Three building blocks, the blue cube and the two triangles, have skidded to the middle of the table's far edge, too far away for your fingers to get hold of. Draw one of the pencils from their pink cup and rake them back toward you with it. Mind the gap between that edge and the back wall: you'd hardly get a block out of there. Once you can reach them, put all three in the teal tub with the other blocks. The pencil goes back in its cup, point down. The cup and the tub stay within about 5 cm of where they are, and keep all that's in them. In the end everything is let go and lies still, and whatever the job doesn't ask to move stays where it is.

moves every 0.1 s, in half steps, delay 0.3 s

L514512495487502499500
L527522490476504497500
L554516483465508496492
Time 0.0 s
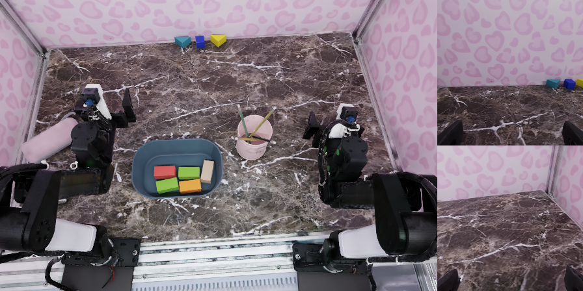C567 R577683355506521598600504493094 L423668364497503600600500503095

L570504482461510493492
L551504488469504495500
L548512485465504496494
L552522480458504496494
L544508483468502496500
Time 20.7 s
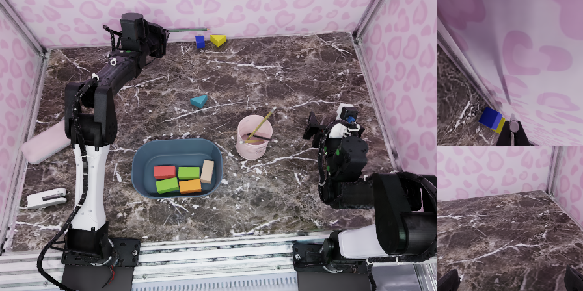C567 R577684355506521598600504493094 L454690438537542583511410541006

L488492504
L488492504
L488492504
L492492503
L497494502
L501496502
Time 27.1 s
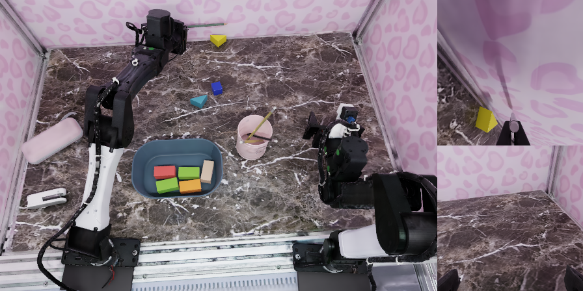C567 R577684355506521598600504493094 L470687441533541585510409540006

L496514501
L496514501
L496512501
L496512501
L496508501
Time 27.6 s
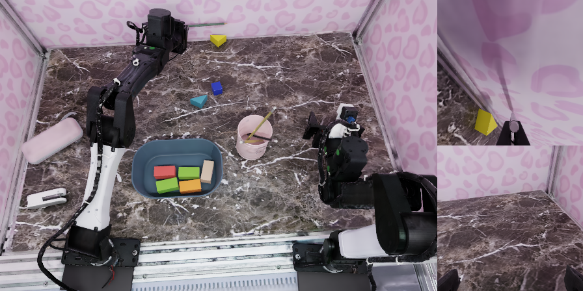C567 R577684355506521598600504493094 L470688442533541585510409540006

L497504500
hold
hold
hold
L503514500500502497496
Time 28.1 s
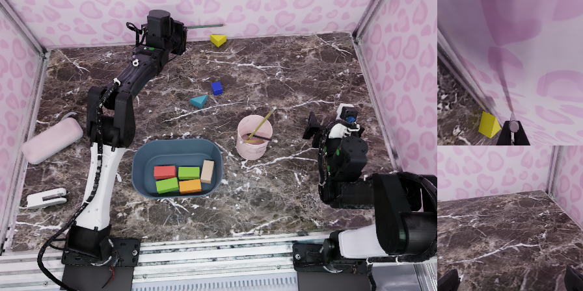C567 R577684355506521598600504493094 L469689442532542585510410541006

L502528503502502496496
L501544504
L499558506502502496496
L502546489
L505526472499500496496
L511502457499498496496
L518456453504498495496
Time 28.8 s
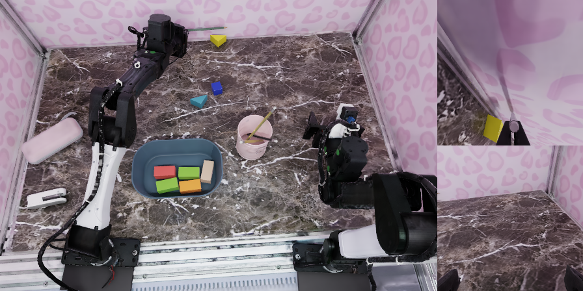C567 R577684355506521598600504493094 L469696442534542584510409541006

L524444434498498497496
L532452418495498496496
L536464430
L537472427495498496496
L528474426496494498496
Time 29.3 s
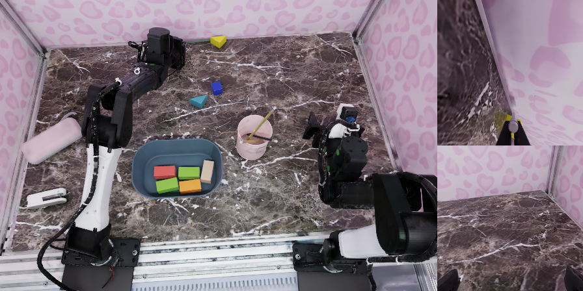C567 R577684355506521598600504493094 L469700432533545583508411545006

L514472434496492498496
L515472428494492499496
L517474424494492499496
L513476432494492499496
L517476427493492500496
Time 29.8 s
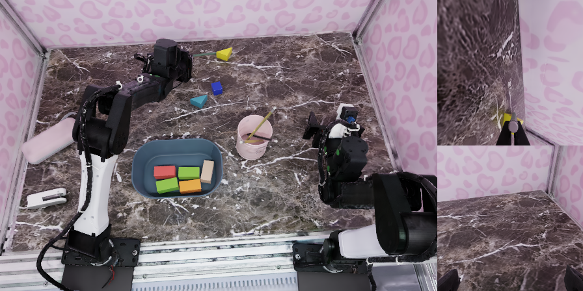C567 R577684355506521598600504493094 L475699418534549580508413549006

L517478421493492500496
L512480427494492499496
L513484425493494500496
L511492423490492500496
L500470448490494503496
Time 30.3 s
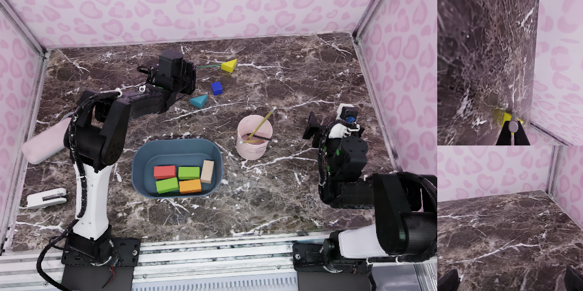C567 R577684355506521598600504493094 L478698404533553578507416554006

L494448475491496504496
L487410499495500506496
L487376512502504506496
L489362505511516512496
L491370491517528520496
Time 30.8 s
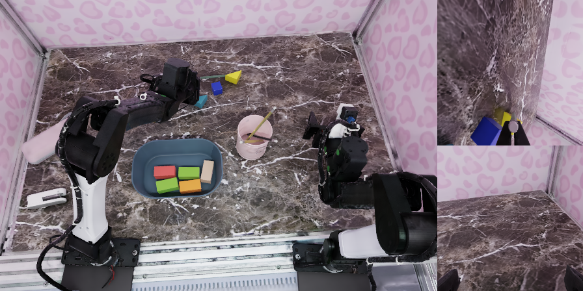C567 R577684355506521598600504493094 L481696396533559574508420560006

L498396470514538527496
L504416458512542531496
L508420453513544532496
L510414451515544531496
L514406451518544532496
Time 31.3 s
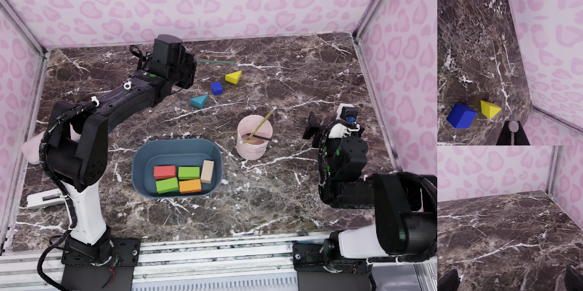C567 R577684355506521598600504493094 L480677397537557573526418551006

L517402451518544532496
L522404445518544532496
L524410441518546532496
L530414435516546530496
L536414433516546530496
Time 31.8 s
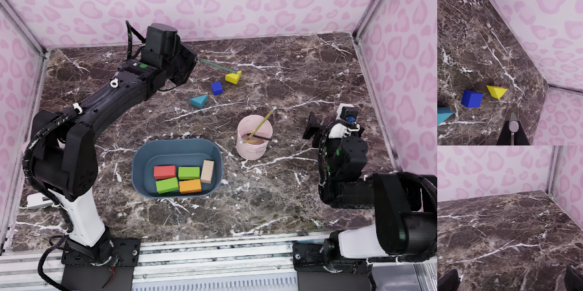C567 R577684355506521598600504493094 L481666391544560567552422535006

L537416432516546530496
L538416429518546532496
L537422424518546532496
L537426422518544532496
L537432417518544532496
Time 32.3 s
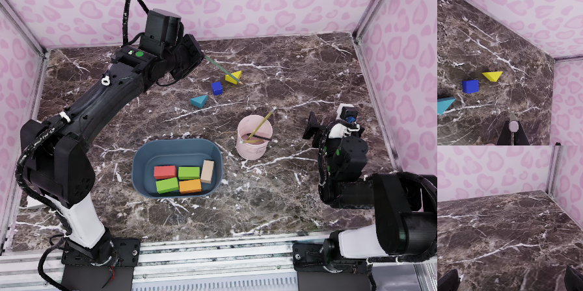C567 R577684355506521598600504493094 L488654383550563559573432512006

L536434416516544530496
L535440411518542532496
L532446414516540530496
L517460431512528523496
L510468439512524521496
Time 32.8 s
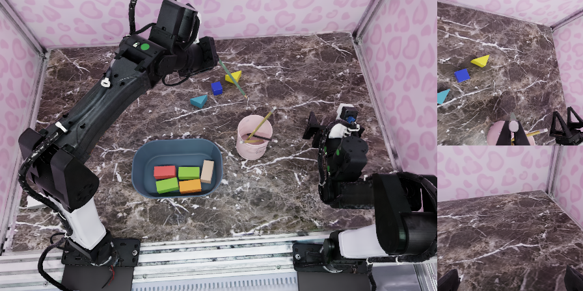C567 R577684355506521598600504493094 L498645371554568550583446483006

L506474447511520519496
L507472451513518518496
L509464454512516513496
L504466465511512509496
L499472471509508509496
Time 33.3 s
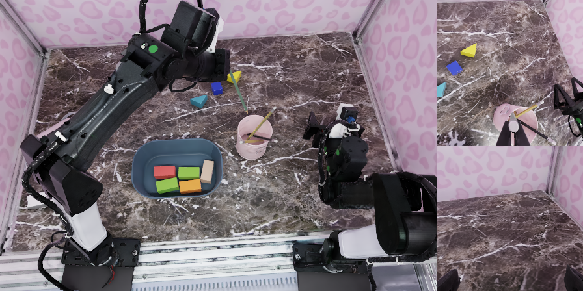C567 R577684355506521598600504493094 L504643361553573543584459465006

L497478472507506507496
L500476473509506506496
L504476470509506506496
L502474472509506506496
L500472473508506504496
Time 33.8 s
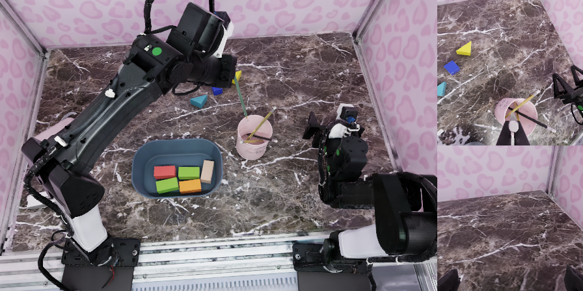C567 R577684355506521598600504493094 L506641357553574542583464458006

L498472480507504503496
L494472485506502501496
L493474487
L493476487
L493478487
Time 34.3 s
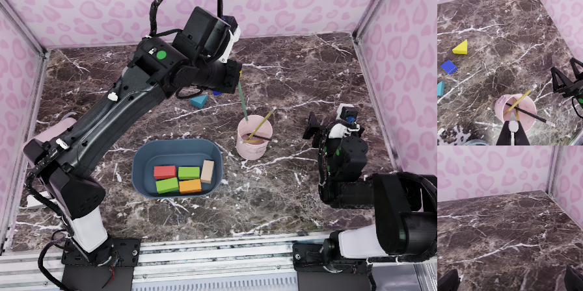C567 R577684355506521598600504493094 L508641354553575541582467454006

L495480489
L495480489
L494480492
L494480495
L496484498
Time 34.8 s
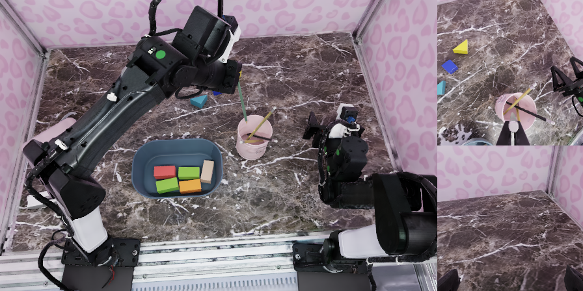C567 R577684355506521598600504493094 L507641354552575541583468454006

L499492498
hold
L501504502
L501504502
L501504502
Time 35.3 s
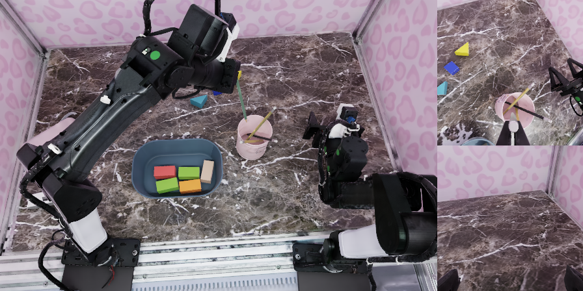C567 R577684355506521598600504493094 L507638353553574542582468453006

L501504502
L501504502
L501504502
L501504502
L503504500
L503504500
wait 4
L510518497504502499496
L517534493510504497496
L522560487510502497496
L522562487511500495496
L520532498513498491496
L519528499512498489496
L518534497510496490496
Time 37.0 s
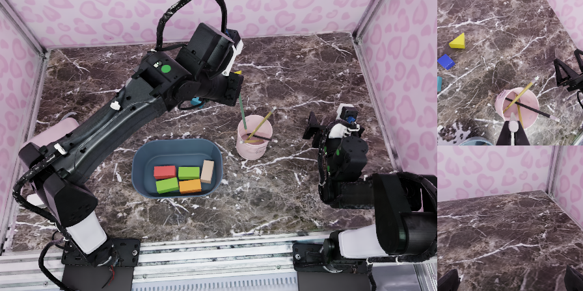C567 R577684355506521598600504493094 L509650349551576540582470451006

L514536492509496491496
L514538492508496494496
L514536495507496493496
L510538493507496495496
L507542490505496497496
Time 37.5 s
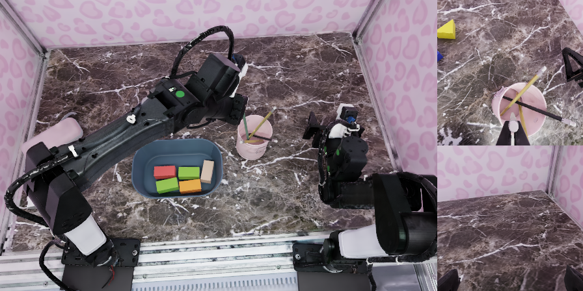C567 R577684355506521598600504493094 L512662346552576540582471450006

L504522495505496497496
L501504502504496495496
L498494504504496495526
L495496503502498496526
L494498502503498498519
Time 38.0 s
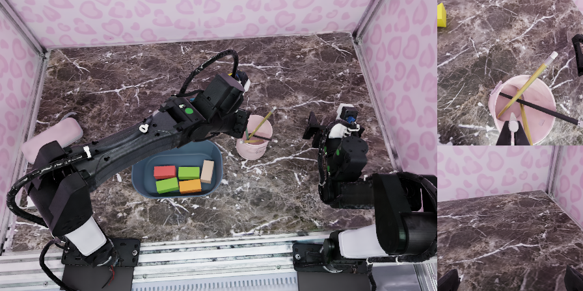C567 R577684355506521598600504493094 L514670344552575541582471450006

L493498500
L494498499
L497492502
L485474493500498500505
L474462481498500501505
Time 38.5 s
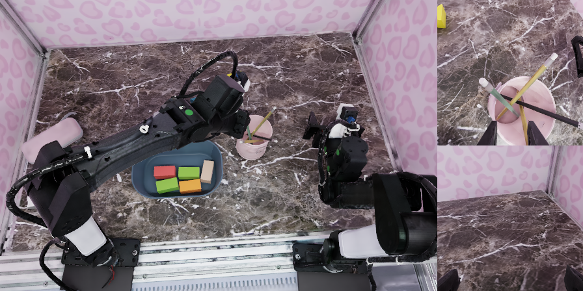C567 R577684355506521598600504493094 L514671344552575542582471451030

L461448476497502502509
L454440476498506504506
L447462508499520508507
L443484538502534513500
L445512557504540517507
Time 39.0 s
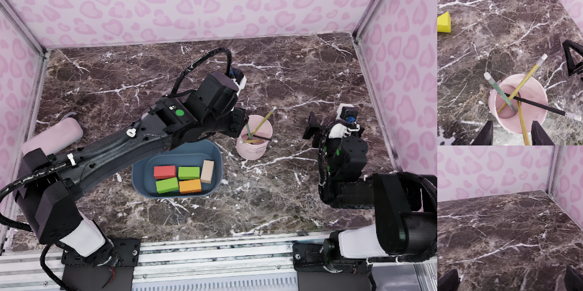C567 R577684355506521598600504493094 L510662341553573543581470450040

L453534555503544518505
L469550546500546517500
L475564545500546517500
L474568543502546516500
L481560536502542513500
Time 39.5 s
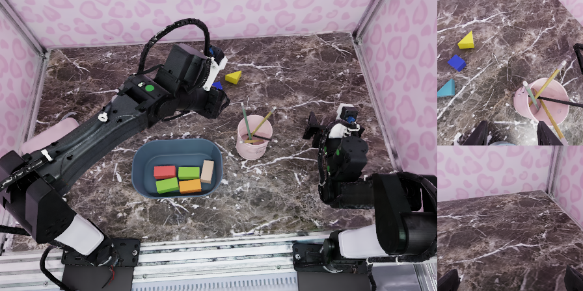C567 R577684355506521598600504493094 L498659353554573541577477440048

L481562536502544513500
L481566536502546513500
L487558526500540510500
L484568526500540510500
L483574524500542510500
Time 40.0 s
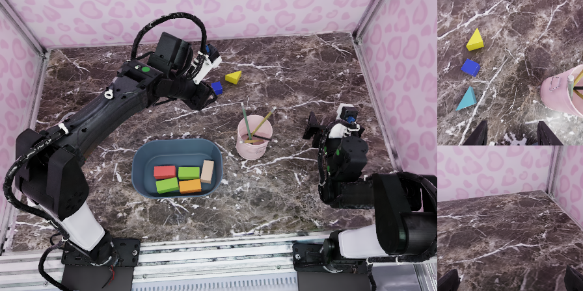C567 R577684355506521598600504493094 L490669364555577532563488423048

L486572525500538510500
L481574526500536510500
L487570519499534508500
L490560517497532507500
L490556514496528505500
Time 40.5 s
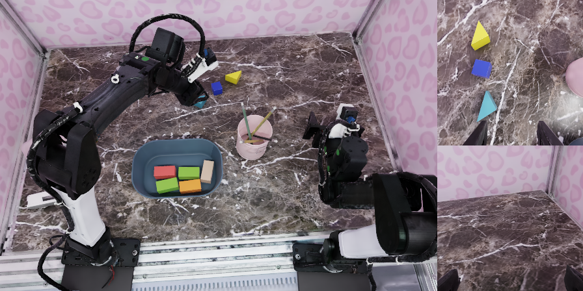C567 R577684355506521598600504493094 L485681372553581526549495413048

L495546506494524502500
L496544501491520501500
L497540500490518500500
L499540498490516500500
L498540497490514500500
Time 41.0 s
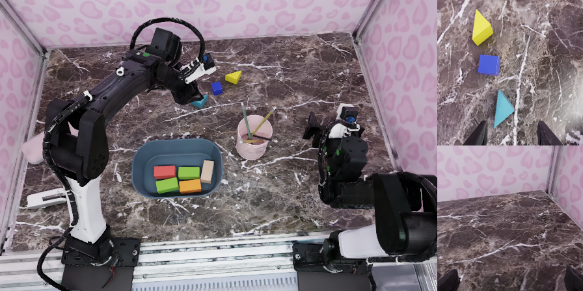C567 R577684355506521598600504493094 L482687376552582523538501408048

L498540497490514500500
L498538497490514500500
L498536497489512498500
L500534493487510499500
L503530490486508498500
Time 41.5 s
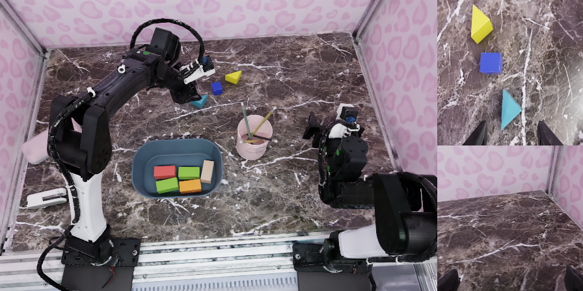C567 R577684355506521598600504493094 L481690378552583521532504405048

L503528488486506498500
L505526487488506497500
L505526487486506498500
L505528487486506498500
L503524488488504497500
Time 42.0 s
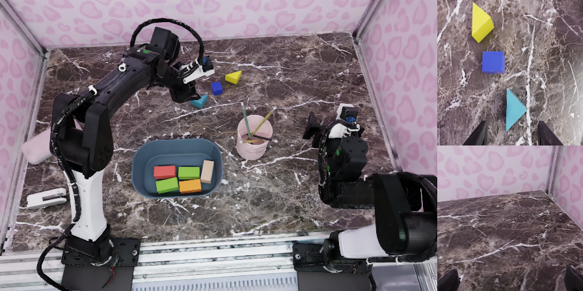C567 R577684355506521598600504493094 L480691379551583520531504405048

L500516490490502497500
L500504493
hold
hold
hold
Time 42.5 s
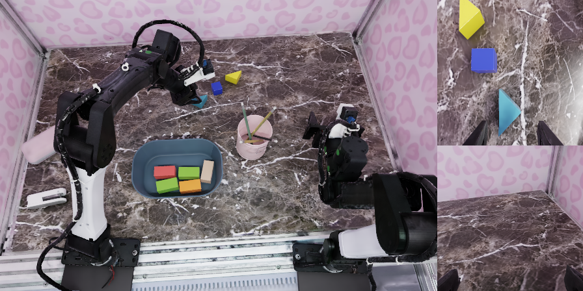C567 R577684355506521598600504493094 L481694378553584514529498404048

hold
L505518507503500500500
L508534511
L512552513
L514566510
L512570503
L511568502
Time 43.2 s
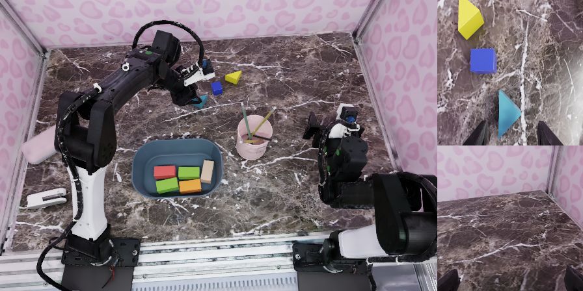C567 R577684355506521598600504493094 L481697379554583514528498404048

L511546502503500500484
L511526505503500500484
L510510503503500500491
L508504501
L507504500
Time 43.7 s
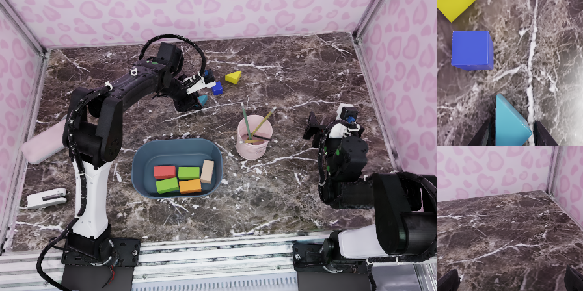C567 R577684355506521598600504493094 L482708379553584513528497404033

L507504500
L507504500501498502480
L503506498500498500480
L499506498498498501486
L494506499498498501486
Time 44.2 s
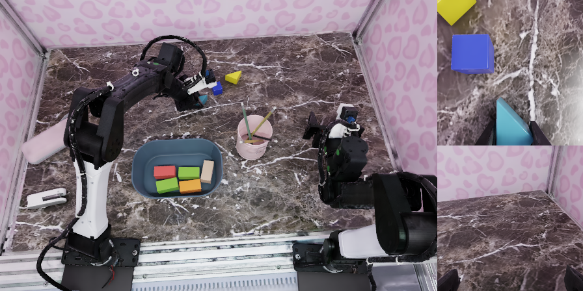C567 R577684355506521598600504493094 L483707380554583514528499404028

L495506496498498501486
L492482489
L489456481497498502490
L480422458498496504490
L471386439500494503490
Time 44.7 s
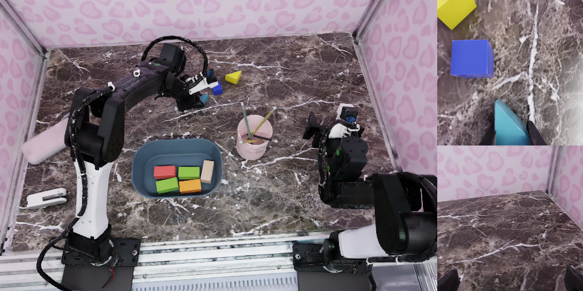C567 R577684355506521598600504493094 L483707380554583515528499404028

L469376429504492499490
L474380433510490497490
L474406433509488496490
L473430431506488498490
L474438433506488498490
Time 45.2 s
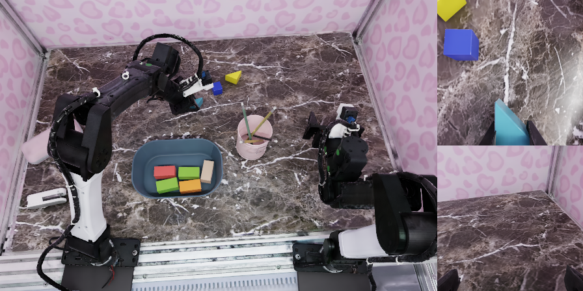C567 R577684355506521598600504493094 L479695369552584515532497405028

L475434434509488499490
L474438433510486497490
L474444430510486497490
L473454431510486497490
L473468431509486496490
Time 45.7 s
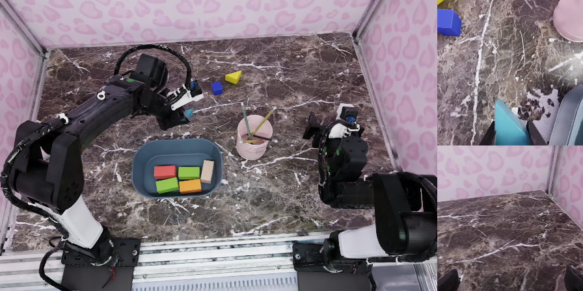C567 R577684355506521598600504493094 L472688352550585518539496408028

L473478431509488496490
L473484431508488497490
L484480460510490497490
L486482463510490497490
L483486463510490497490
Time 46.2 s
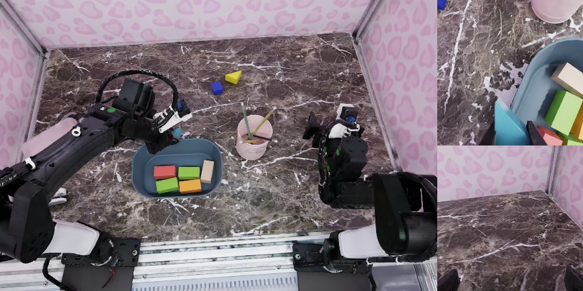C567 R577684355506521598600504493094 L466687334548585521546496411028

L480490455509492499490
L484486460509492499490
L490484475508494497490
L489488478506494498490
L489488481506496498490
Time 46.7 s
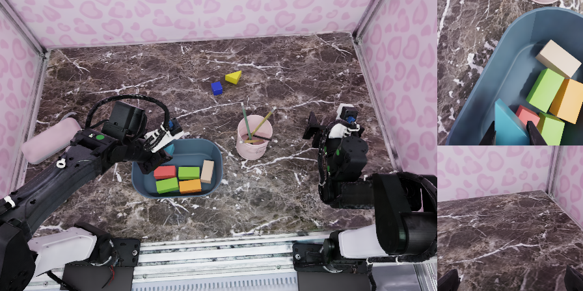C567 R577684355506521598600504493094 L462688324547585525551497414028

L492488481506496498490
L493486483506496498490
L494488485
L493490483
L493490483
